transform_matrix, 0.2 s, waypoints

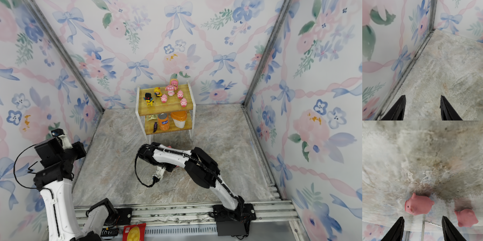R 250 4 54, 26 -32 -91, 62 78 -10, 48. L 253 432 281, 74 34 -58, 42 -91 1, 48. Camera -100 -71 892, 62 1 -78, -3 -100 -3
right matrix: -0.740 0.621 0.259 0.250 0.541 0.778 -0.319 0.004 -0.399 -0.095 -0.912 0.054; gripper: 0.048
left matrix: 0.524 0.417 0.743 0.253 0.245 -0.909 0.337 0.432 0.816 0.005 -0.578 0.281; gripper: 0.048

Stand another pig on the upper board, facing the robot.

right matrix: -0.744 0.617 0.255 0.247 0.529 0.778 -0.338 -0.001 -0.407 -0.116 -0.906 0.055
left matrix: 0.523 0.417 0.743 0.253 0.245 -0.909 0.337 0.432 0.816 0.005 -0.578 0.281; gripper: 0.049
